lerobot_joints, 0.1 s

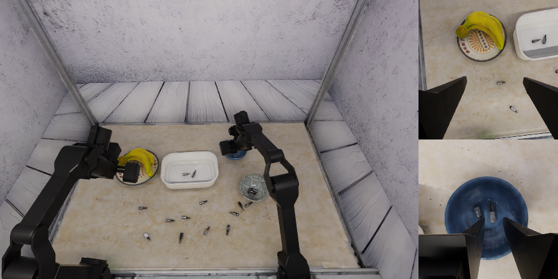R joints 12 133 111 -45 -1 -2, 533 -185 49, 38 10 -92, 25 -97 0, 26. L joints -8 79 79 -68 0 0, 300 262 211, 38 -5 -92, -14 -99 0, 85. Camera -128 -56 885, 66 0 -76, -1 -100 -1
{"right_j1.pos": 12.5, "right_j2.pos": 133.5, "right_j3.pos": 111.4, "right_j4.pos": -44.5, "right_j5.pos": -0.7, "right_j6.pos": -1.7, "right_grip.pos": 30, "left_j1.pos": -7.7, "left_j2.pos": 78.8, "left_j3.pos": 78.9, "left_j4.pos": -67.8, "left_j5.pos": -0.2, "left_j6.pos": -0.1, "left_grip.pos": 98}

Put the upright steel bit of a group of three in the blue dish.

{"right_j1.pos": 14.6, "right_j2.pos": 125.2, "right_j3.pos": 106.1, "right_j4.pos": -50.0, "right_j5.pos": 0.2, "right_j6.pos": 3.8, "right_grip.pos": 31, "left_j1.pos": -7.7, "left_j2.pos": 78.8, "left_j3.pos": 78.9, "left_j4.pos": -67.8, "left_j5.pos": -0.2, "left_j6.pos": -0.1, "left_grip.pos": 100}
